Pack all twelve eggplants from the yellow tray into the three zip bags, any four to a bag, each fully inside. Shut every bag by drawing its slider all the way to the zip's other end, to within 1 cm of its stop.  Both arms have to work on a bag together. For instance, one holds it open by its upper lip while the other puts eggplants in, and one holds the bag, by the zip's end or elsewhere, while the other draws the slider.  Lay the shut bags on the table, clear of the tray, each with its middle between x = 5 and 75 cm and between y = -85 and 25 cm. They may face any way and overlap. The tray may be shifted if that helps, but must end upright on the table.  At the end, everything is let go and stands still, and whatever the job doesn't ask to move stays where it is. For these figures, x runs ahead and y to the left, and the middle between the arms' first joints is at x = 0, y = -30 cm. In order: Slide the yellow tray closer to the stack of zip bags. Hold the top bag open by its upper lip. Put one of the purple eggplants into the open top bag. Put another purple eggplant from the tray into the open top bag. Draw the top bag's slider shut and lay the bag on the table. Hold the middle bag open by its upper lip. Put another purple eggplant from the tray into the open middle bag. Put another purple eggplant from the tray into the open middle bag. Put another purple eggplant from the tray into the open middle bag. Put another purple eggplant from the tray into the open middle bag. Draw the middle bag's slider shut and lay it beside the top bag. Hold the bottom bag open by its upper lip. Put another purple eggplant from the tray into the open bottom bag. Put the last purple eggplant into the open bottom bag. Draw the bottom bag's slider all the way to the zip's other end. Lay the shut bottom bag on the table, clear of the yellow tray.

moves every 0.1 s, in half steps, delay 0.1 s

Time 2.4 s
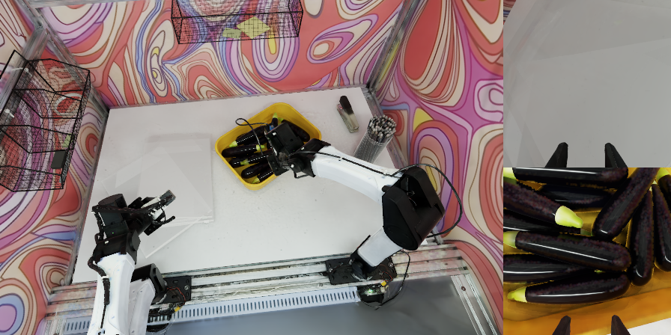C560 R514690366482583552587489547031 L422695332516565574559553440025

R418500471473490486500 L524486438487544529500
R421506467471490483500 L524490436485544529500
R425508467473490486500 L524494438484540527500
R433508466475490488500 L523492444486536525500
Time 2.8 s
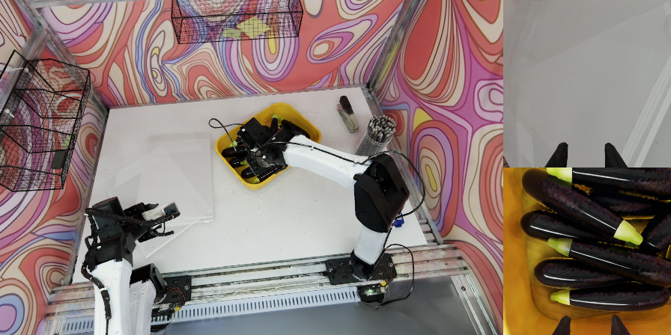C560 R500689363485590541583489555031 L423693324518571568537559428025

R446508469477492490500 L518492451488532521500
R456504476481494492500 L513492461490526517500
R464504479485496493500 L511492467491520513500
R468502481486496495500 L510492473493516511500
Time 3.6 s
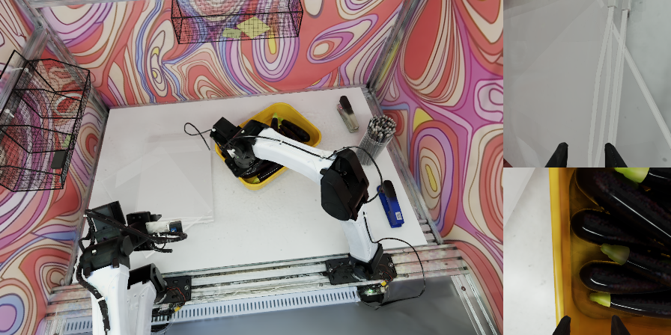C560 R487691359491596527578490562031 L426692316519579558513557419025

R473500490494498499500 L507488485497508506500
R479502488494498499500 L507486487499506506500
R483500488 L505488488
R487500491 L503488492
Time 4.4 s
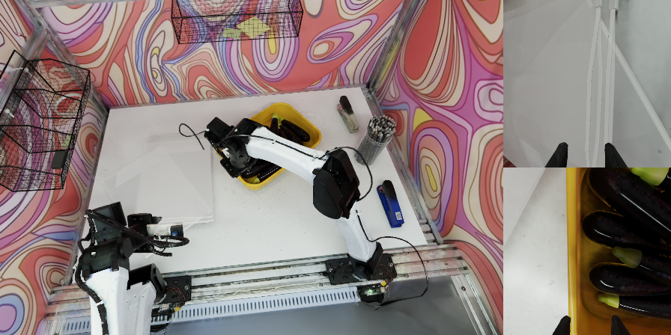C560 R484692358492597524577491563031 L426692314518580557507556418025

R492500497 L502494496
L502498498
hold
hold
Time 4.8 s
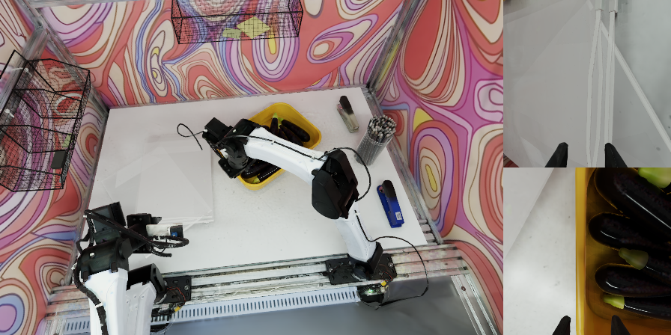C560 R483692358491597524577492563031 L427691313518581556507556418025

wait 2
R498508504500504500500 L509512513511512491500
R493516505502508502500 L516524523520524484500
R492524505502510502500 L514546527520524478500
R492526505502510502500 L514558525516522475500
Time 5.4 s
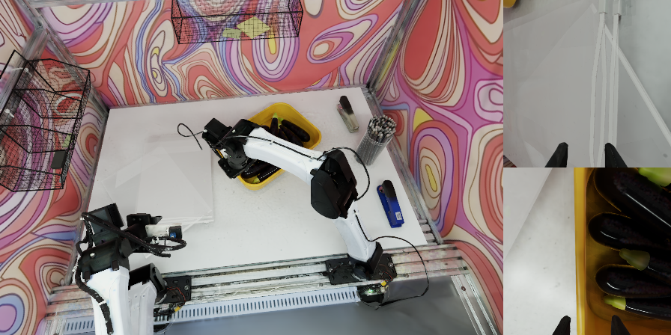C560 R483692358491597524578492562031 L427693315523577559507559420025

R494524503502508500500 L514540521516518481500
R500532502 L510524529513514487500
R504536500 L507514533511512489500
R506536501 L503520532505508488500
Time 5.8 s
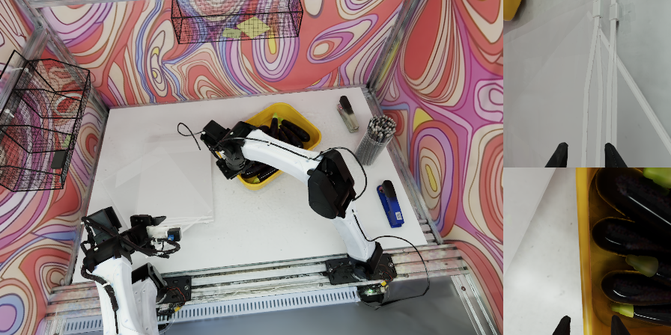C560 R481695358490597524580493559031 L427699318533573560507562422025

R504530502 L504524526503506490500
R502526504 L504520520503506492500
R504526502 L504518518503506492500
R506530501 L507520515499506490500
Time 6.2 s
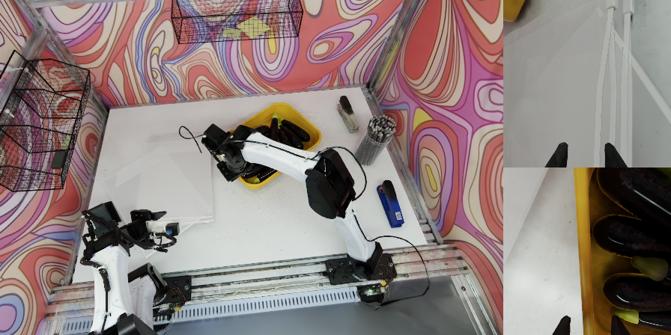C560 R481698358491597524581493559031 L426701322537571560508562422025

R506528501500500496500 L509520513499506490500
R506526501 L509518513499506490500
R504520502 L509512509503506492500
R506518503 L510508505503504494500
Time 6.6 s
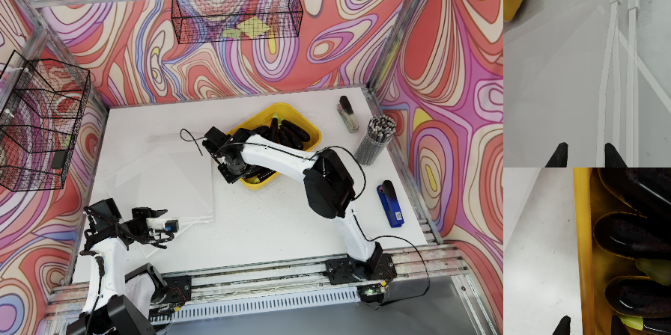C560 R481701358491597523581493559031 L426703324540571557509559420025

R506514501 L510506501502504496500
R506514501 L510504497
R508514501 L510506495
R508514501 L510506495
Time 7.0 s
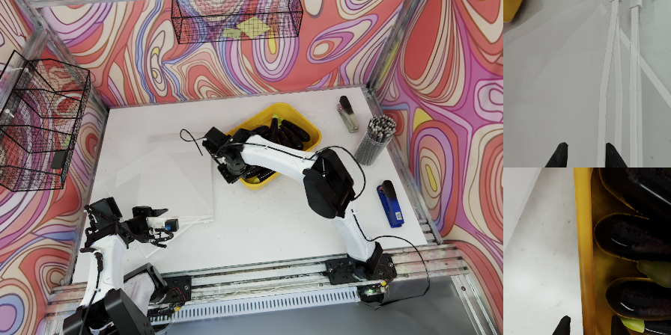C560 R481701358491597524581493559031 L426704325541571557508560420025

R506510501 L508506495
R504506502 L508508495
R502502502 L504506496
L502504498
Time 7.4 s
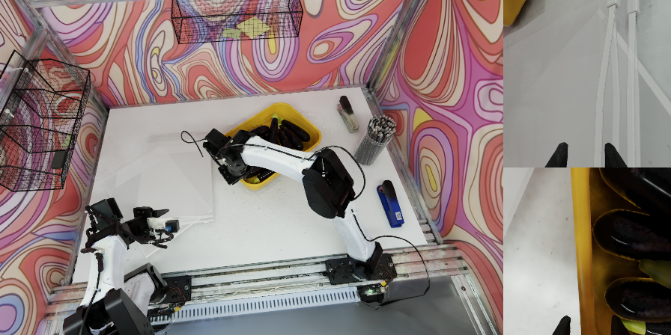C560 R482703358492597524581493559031 L427704325543570557509560420025

hold
hold
hold
R500500500500498500469 L500500500500500500475
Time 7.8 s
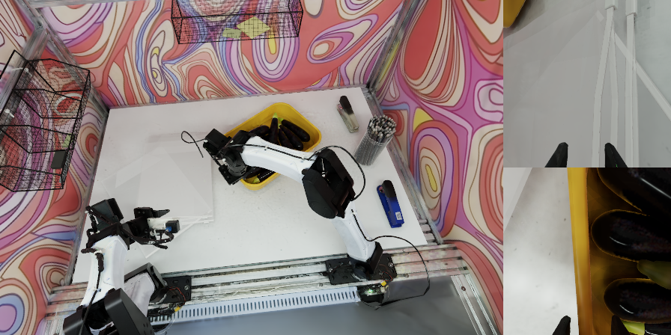C560 R482703358492597524581492558031 L428704325543570557509560420025

R500500500500498500469 L500500500500500500475
R500500500500500500489 L500502498500500500489
R500500498498502502491
R498500498498502502491
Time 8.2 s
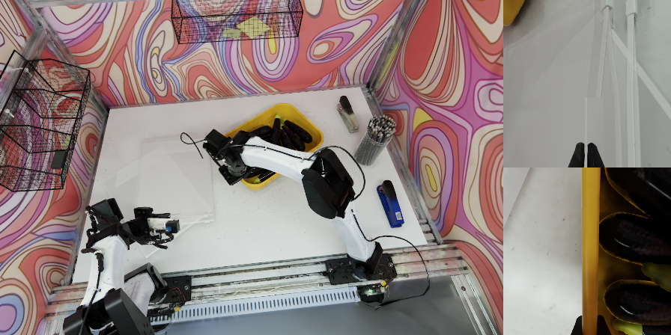C560 R482703359493597525580490560010 L428704325543570557508560421001

R498500498498502502491
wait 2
R501500490498508502491
R500500480500516502491
R501500468500520502491 L498478496492494497499
R500500458498520502491 L499456492484488495499
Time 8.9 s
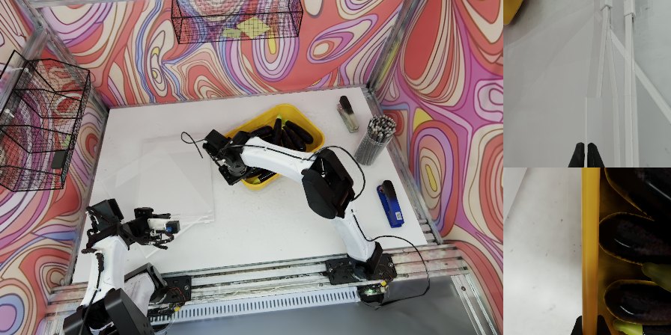C560 R482703359494596526582490557010 L428704324543570557508560420001

R501500448496518502491 L489432509482478496499
R499498446496516502491 L478422526482470498499
R501498448496516502491 L475434530480466500499
R502498450496516502491 L473440536478462500499
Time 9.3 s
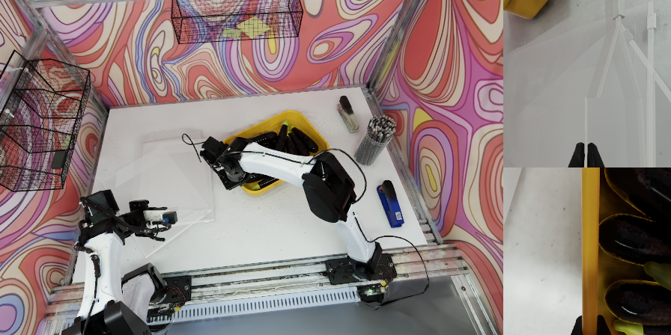C560 R482703354495596528586490550010 L427694327541571558514558419001

R505498448496516502491 L472442542478462500499
R504498450494514499491 L470442546478462500499
R505498448494514499491 L472438550478462500499
R505498448494516499491 L475436552478464498499
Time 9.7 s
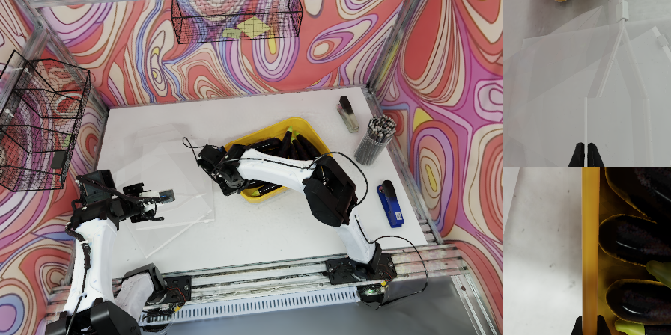C560 R482703349497596528589490544010 L425684334534576556524550417001

R507498448494514499491 L480440548480466498499
R509498447494516499491 L486440549478468496499
R511498447494516499491 L492440547474470494499
R511498449494516499491 L494442546476472494499
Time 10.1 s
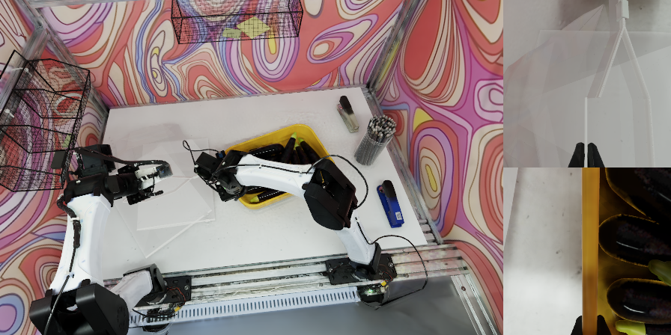C560 R481703344498596529592490538010 L424674343530580552535542416001

R511498447494516499491 L506442545476474494499
R511498447494516499491 L517446540476476494499
R511498449494514499491 L521450538476480494499
R511498447494514499491 L536458529479480492499
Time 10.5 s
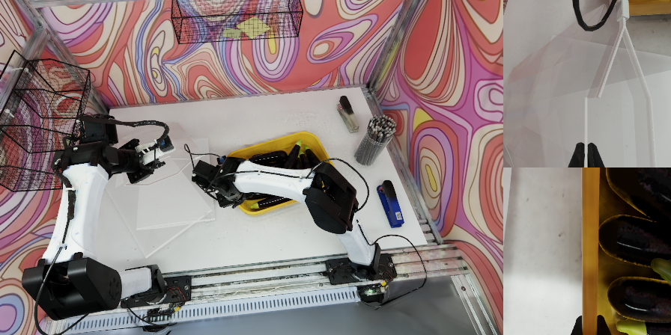C560 R481703339500596529594490532010 L428664352530583547542532415001

R513498447494514499491 L551466518477482490499
R513496449494514499491 L551474509479484490499
R511496449494514499491 L556482497477486490499
R511496449494516501491 L560490485475486490499
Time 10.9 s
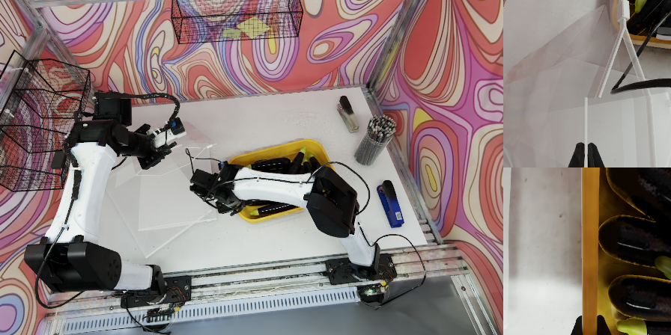C560 R481703333502596529596490527010 L438659355534585540546522414001

R512496451494514501491 L558494481477488490499
R512496451494516501491 L559490473477490490499
R510496451494516501491 L551484470477490492499
R510496453494516501491 L547480470479490492499
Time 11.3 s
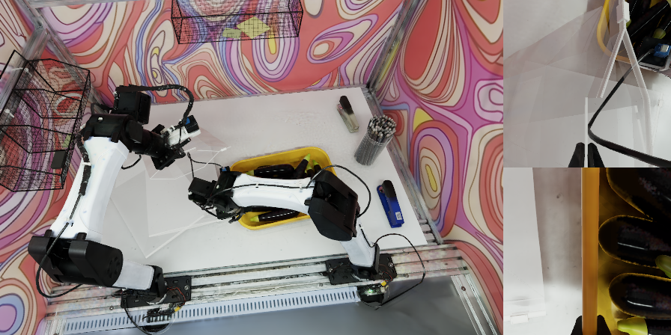C560 R482703329503596529597490521010 L448658351538587530548509413001

R509496461494512501491 L532484481485492493499
R509496465494510501491 L519480486488492495499
R509496469494508501491 L511472493492494497499
R509496469494508501491 L510466497496496498499
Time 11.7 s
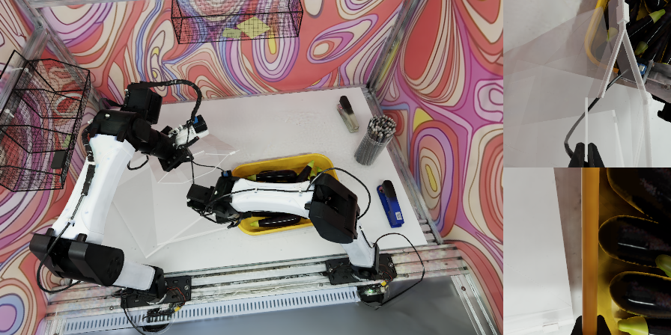C560 R482703325505596529598490517010 L454655347541588524549501413001

R509496469494508501491 L508468497
R509496471494506501491 L508476495
R509496471494506501491 L508480495
R506496472494506501491 L508482497
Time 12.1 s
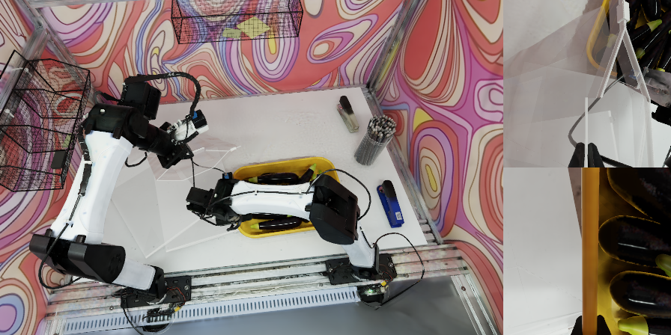C560 R483703324505596529598490515010 L455651347542588524549500413001

R506496472494506501491 L506482499496496500499
R506496472494504501491 L506480501
R506496476494504501491 L504486502
R506496478494502501491 L502492502
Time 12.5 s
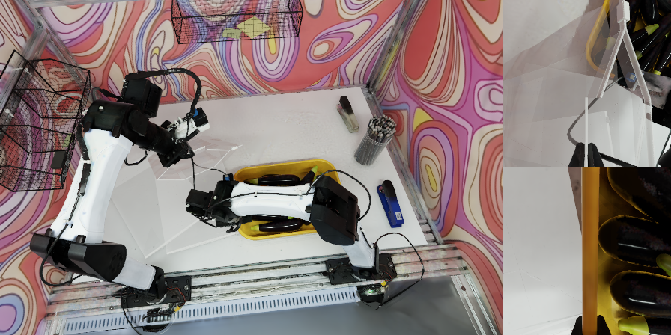C560 R483703322506596529599490513010 L456648346542588523549499413001

R506496478494502501491 L500496504
R506496478494502501491 L499494506
R506496480494502501491 L499494506
R506496480494502501491 L499494508
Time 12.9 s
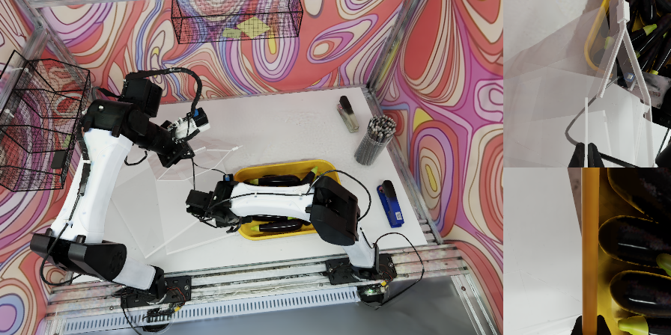C560 R483703322506596529599490513010 L456648345542588522550498413001

R506496480494502501491 L499496506
R506496480494502501491 L500498504
R506496480494502501491
R506496480494502501491
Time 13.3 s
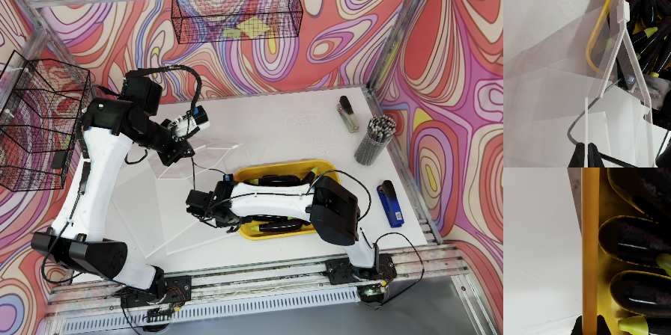C560 R483703322506596529599490513010 L457648346542588523551498414001

R506496480494502501491
R506496480494502501491
R506496480494502501491
R506496480494502501537
R506496480494502501537
R506494482496500502526
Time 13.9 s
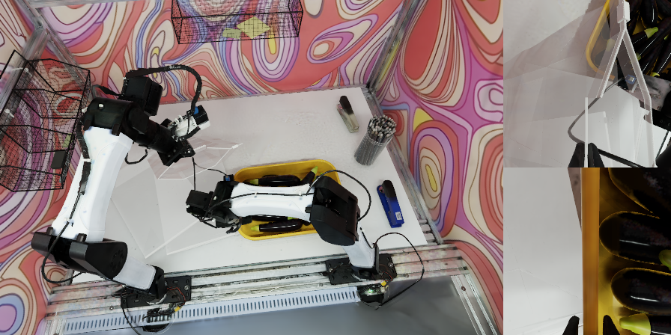C560 R483704321506596527599491512032 L457647346542588523551498414001

R503486494
R502482502
R501482506
R506456505502494498500
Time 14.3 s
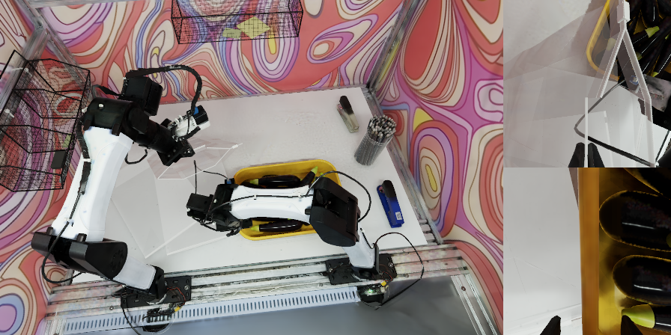C560 R483705319505597524599492511045 L456648346542588523551498414001

R512432503502492496500
R510422503502480504500
R510422505503470514500
R530446505502460518500
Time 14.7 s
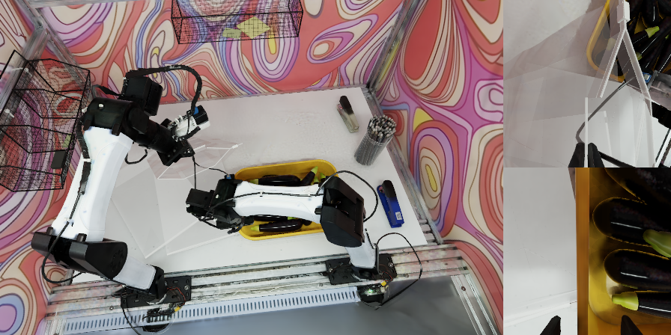C560 R484696318503597525599494515045 L456648346542588523551498414001

R546474506502452518500
R557494511501448516500
R552498523500446518500
R544492530502446522500
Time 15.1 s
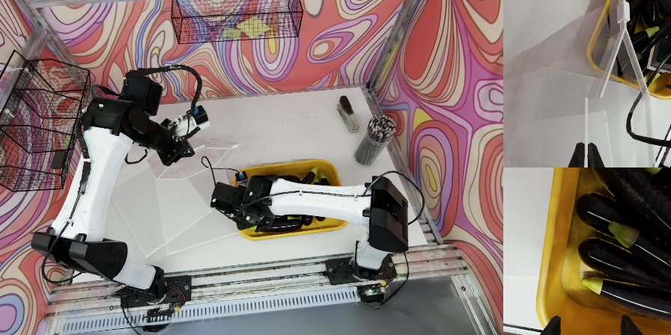C560 R496690317491597523594500535045 L456648346542588523551498414001

R537488533502444522500
R533482539502444524500
R528480543502444524500
R522478544502446522500
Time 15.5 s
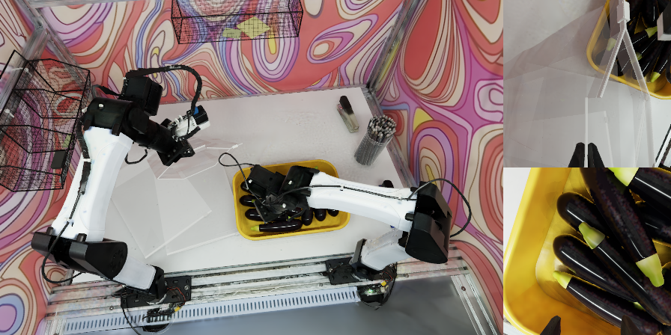C560 R508688322477595519584509553045 L456648346542588523551498414001

R513480539502450520500
R503484532502454518500
R500488526503462514500
R498490522503468512500
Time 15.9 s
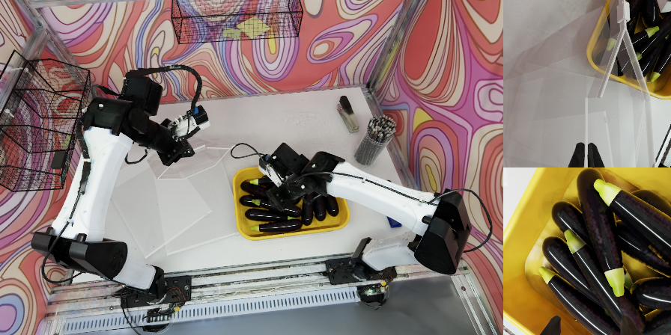C560 R513685329467593514573515567045 L456648346542588523551498414001

R496488522503474512500
R496488520503478512500
R494488520503482510500
R494486518503484510500
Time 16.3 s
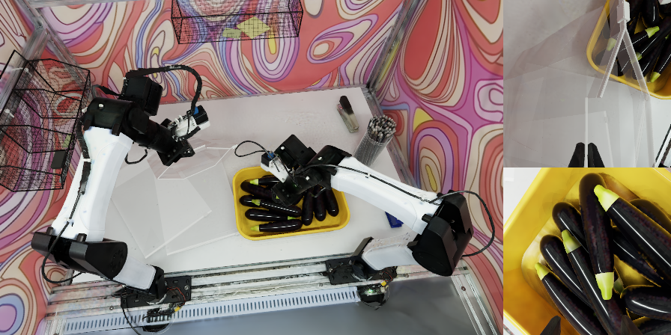C560 R515684332463592511566518573045 L456648346542588523551498414001

R494484520501484510500
R494484520501486510500
R490484517503488510500
R485486513503490508500
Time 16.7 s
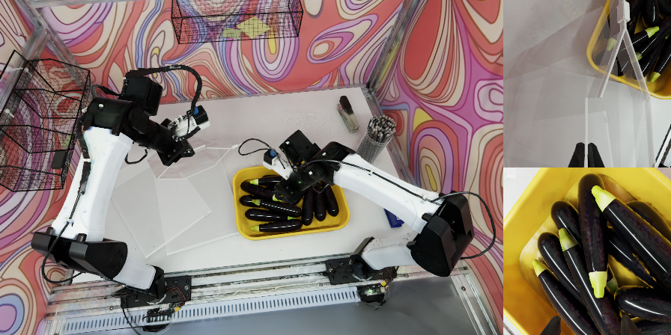C560 R517684333461592509563519576045 L456648346542588523551498414001

R483486511503492508500
R485488513503494508500
R485488513503494508500
R485490513503496506500
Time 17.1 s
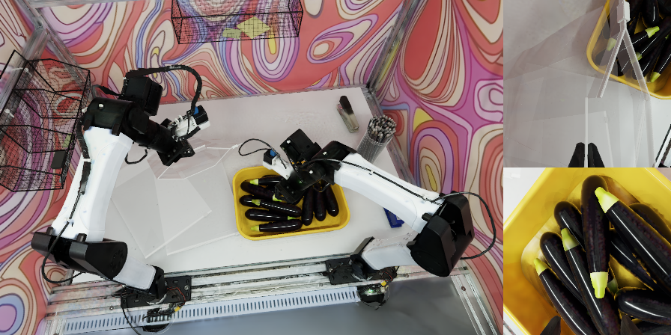C560 R517683333460591508560519577045 L456648346542588523551498414001

R487492511
R491498509
R495504506
R498506502
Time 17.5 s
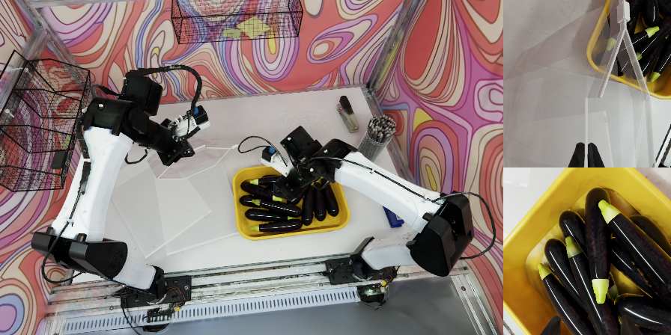C560 R515682334457590509559520579045 L456648346542588523551498414001

R500504502
hold
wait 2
R494506499489504509500
R488510501480508518500
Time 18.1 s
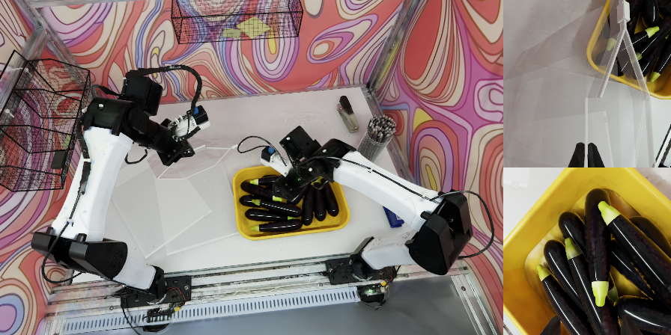C560 R515682335457590509559520578045 L456648346542588523551498414001

R486520505472514524500
R486528503466516525500
R490536499464516525500
R492536497464516525500
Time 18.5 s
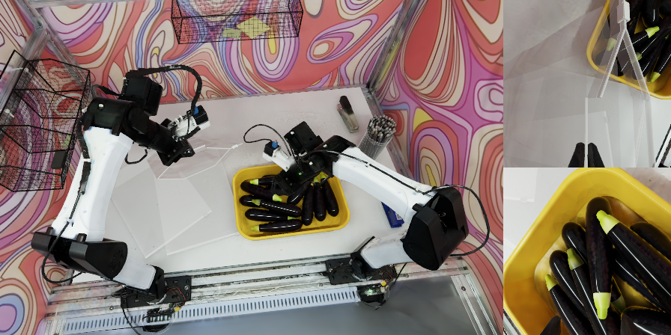C560 R514684338448586503561535572045 L456648346542588523551498414001

R490534499464518525500
R488532501466518525500
R486538501470516521500
R484542499472514518500
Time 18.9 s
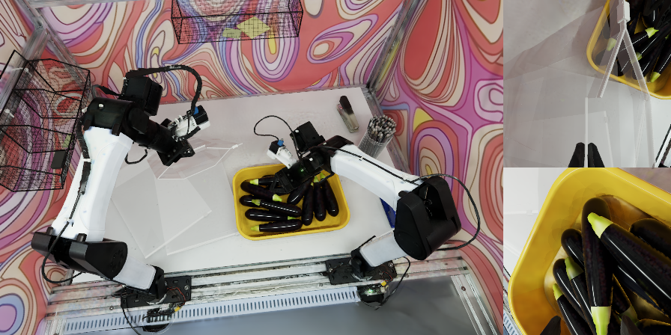C560 R513689340439579495562551559045 L456648346542588523551498414001

R479546492481510512500
R477546488487506507500
R479542486492504503500
R483528488494502503500
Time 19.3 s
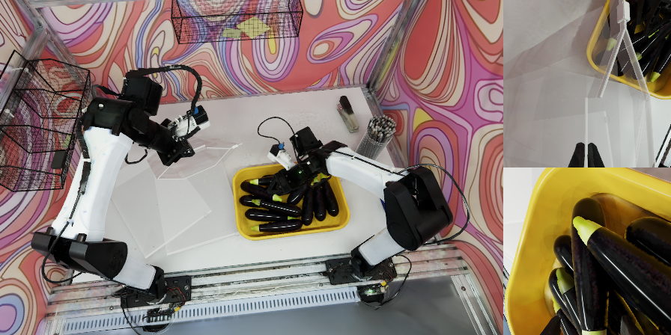C560 R511696341435576493563559551045 L456648346542588523551498414001

R485524487494500501500
R487524483494500501500
R488528479492500499500
R490530475490500499500
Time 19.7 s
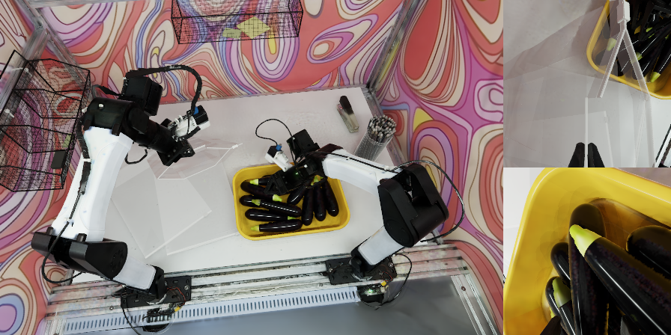C560 R509699341434575493562559551045 L456648346542588523551498414001

R492530477492500497500
R492528479492498497500
R494528479492498497500
R498524480492500497500
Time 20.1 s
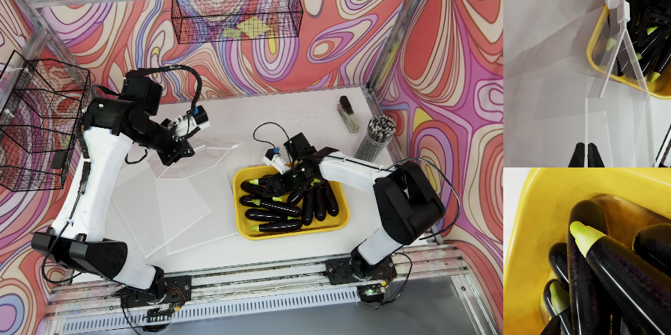C560 R507701340434575492562560551045 L456648346542588523551498414001

R500520482492500497500
R500518480492500497500
R502516480492500497500
R502516480492500497500
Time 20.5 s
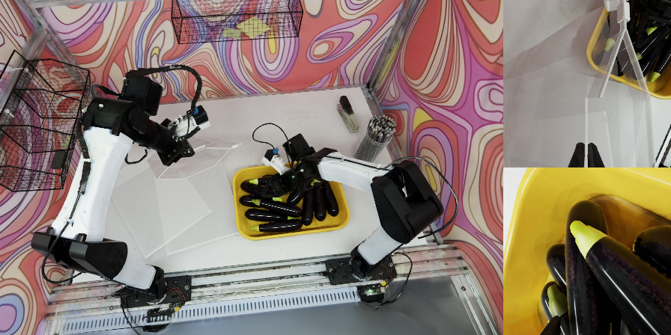C560 R507702340434575492562560550045 L456648346542588523551498414001

R502516480492500497500
R504514482494500497500
R503512488494500497500
R505508492
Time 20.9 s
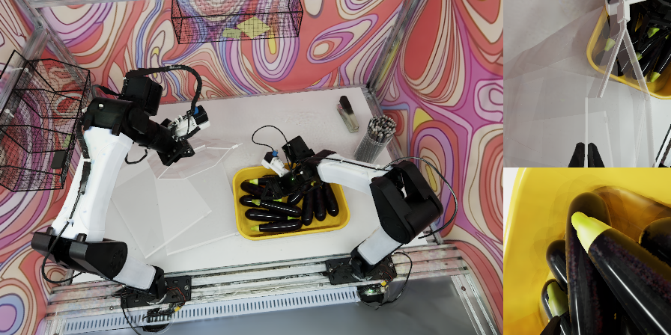C560 R506703339434574491562561550045 L456648346542588523551498414001

R502504496
R504502498
R502502498
R502502498
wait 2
R502502498500500498465
R502500500500500498465
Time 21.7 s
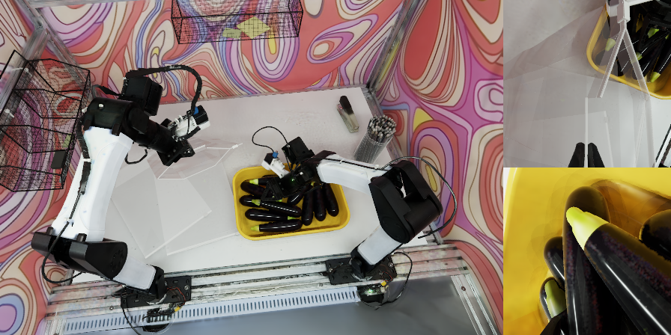C560 R507704338434575490562561549037 L456648346542588523551498414001

R500500502502500498481
R500498502502500500491
R500498502502500500491
R500498502502500500491
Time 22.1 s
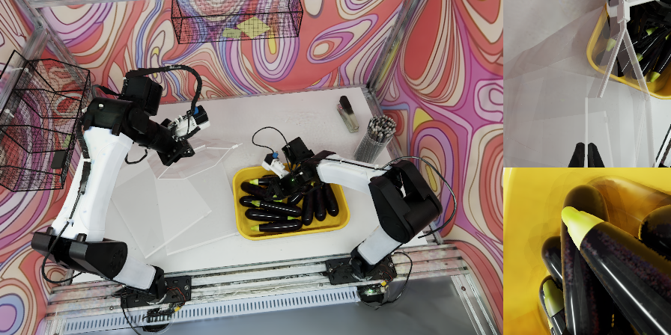C560 R507704338435575489562561548020 L456648346542588523551498414001

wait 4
R505478494496502498490
R509458487491502493490
R508422477488508495490
R502388472490512499490
R494366459492516505490
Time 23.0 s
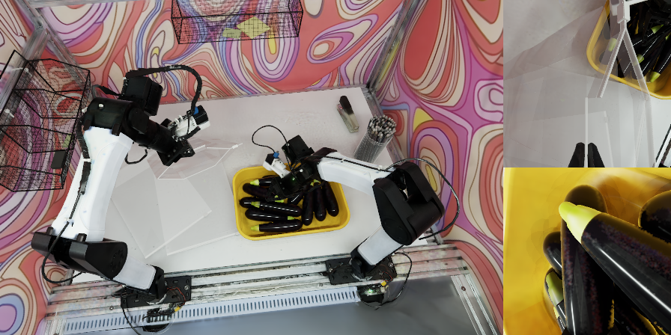C560 R508700335437577487566561544020 L456648346542588523551498414001

R488362451491518507490
R485370440487520507490
R485376436485522507490
R483374438483524507490
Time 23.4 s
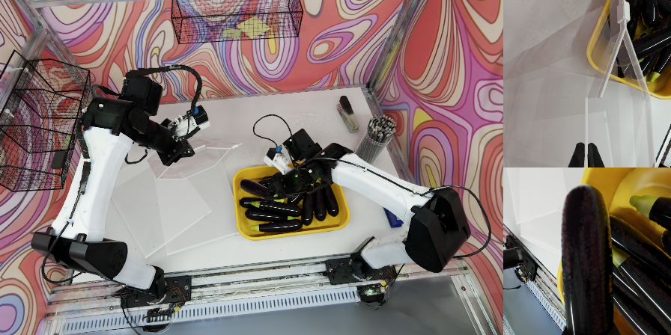C560 R506681327435575489567564538020 L456648346542588523551498414001

R481370442485526507490
R474368450485526507490
R472370453486526505490
R469372465486526505490
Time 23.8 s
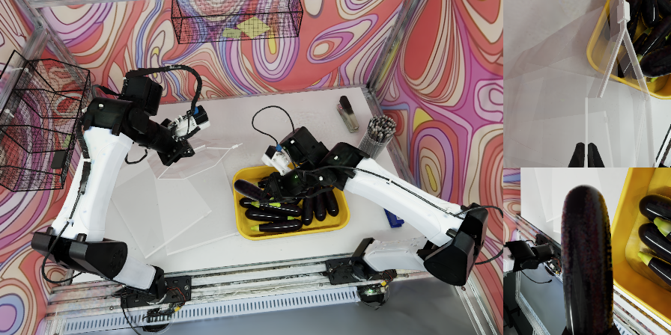C560 R502662317432573490568567529020 L456648346542588523551498414001

R466376471486526505490
R459382486486526503490
R452390496484524501490
R438398521486524505490
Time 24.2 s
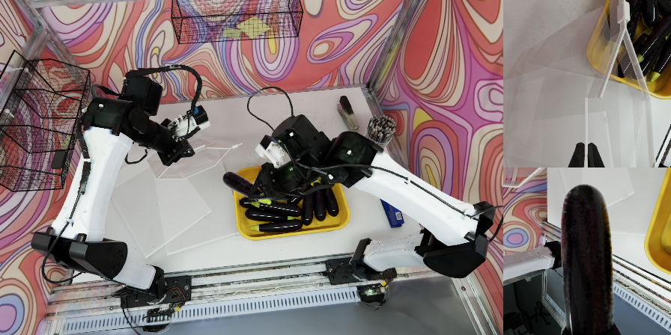C560 R495642312429570493568571519020 L456648346542588523551498414001

R429402536487522509490
R429440550491518509490
R431474554495514512490
R452498542497508510490
